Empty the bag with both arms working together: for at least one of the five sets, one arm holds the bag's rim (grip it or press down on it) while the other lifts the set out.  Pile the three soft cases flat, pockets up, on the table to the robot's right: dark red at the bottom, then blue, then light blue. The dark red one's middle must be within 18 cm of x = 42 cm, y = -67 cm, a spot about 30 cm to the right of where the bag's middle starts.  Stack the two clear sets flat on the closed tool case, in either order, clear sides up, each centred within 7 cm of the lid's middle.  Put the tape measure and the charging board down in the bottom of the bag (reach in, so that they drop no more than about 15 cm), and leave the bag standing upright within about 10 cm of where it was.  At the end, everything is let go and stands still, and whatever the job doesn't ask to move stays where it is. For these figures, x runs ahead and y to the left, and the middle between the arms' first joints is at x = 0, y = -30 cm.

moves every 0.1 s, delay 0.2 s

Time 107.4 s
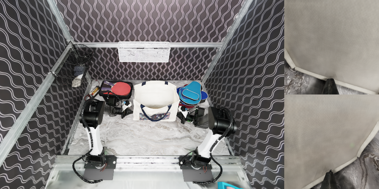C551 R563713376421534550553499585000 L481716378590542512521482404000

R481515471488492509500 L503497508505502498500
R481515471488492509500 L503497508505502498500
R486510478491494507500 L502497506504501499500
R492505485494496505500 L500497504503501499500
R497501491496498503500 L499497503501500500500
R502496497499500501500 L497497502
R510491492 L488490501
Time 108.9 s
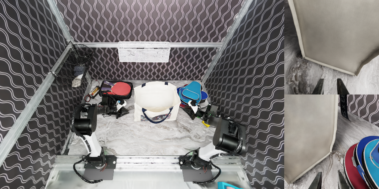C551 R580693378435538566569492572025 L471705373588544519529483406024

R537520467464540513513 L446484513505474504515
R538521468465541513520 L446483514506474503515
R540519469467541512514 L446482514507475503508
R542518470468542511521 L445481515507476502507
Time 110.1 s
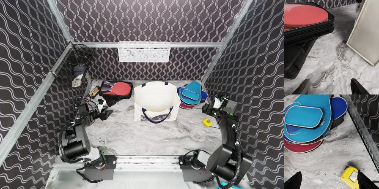C551 R618679366513574566593515465080 L439693373566541563573485434060

R512535470480522506500 L483493508505495503500
R505528474485513505500 L485494508505496503500
R502524479488508504500 L490495507504497502500
R500523481489505504500 L494496505503498502500
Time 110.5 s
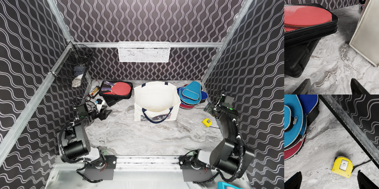C551 R623683362526583550579511440080 L436693374564541566575486435060

R499522483489503504500 L496498503
R498521485490502504500 L498500502
R498517488492501503500
R499511492495501502500
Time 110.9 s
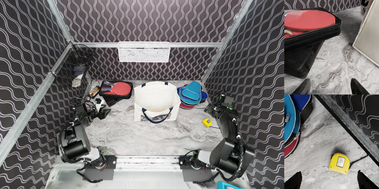C551 R624685360527585545576509436080 L435691375562539568576490436060

R499507495
R500505497
R500503498
hold
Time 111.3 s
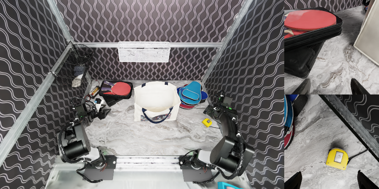C551 R623688358526588540576507435080 L434691375561540568577490437060

hold
hold
hold
R503515501498504500500 L481504509506498503516
R506530501496509500500 L461508518512495506516
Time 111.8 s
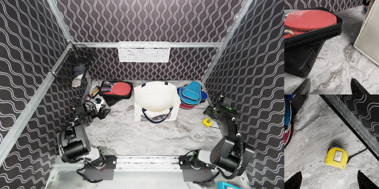C551 R623689357526588539576507435080 L434692375561540568577490437060

R509543501494512500500 L445513526515488510519
R511544503495514499500 L444513529516484513511
R511538507498512498500 L445508533513481513513
R510534510501510497500 L443507536509477511508
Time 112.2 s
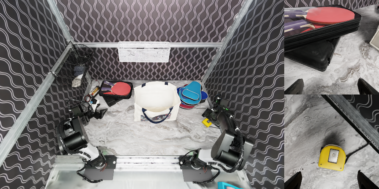C551 R624700355526592529570503428080 L421696380552538576583497445083

R509529511503507496500 L443507540503478507500
R508526512504504496500 L443504545501479505500
R506514512505501496460 L447503548499483503500
R505503512505500497460 L452507546497486501500
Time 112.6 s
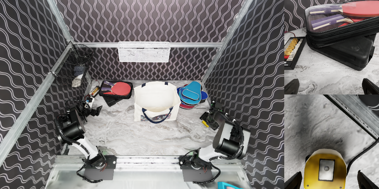C551 R626714354529593522562499422080 L405700391532537587592509462093

R504496510504500497460 L460512544494491500500
R503496509503500498460 L466516542492494499500
R502496508503500498460 L475518538491497499500
R503496508503500498460 L483520534491499499500
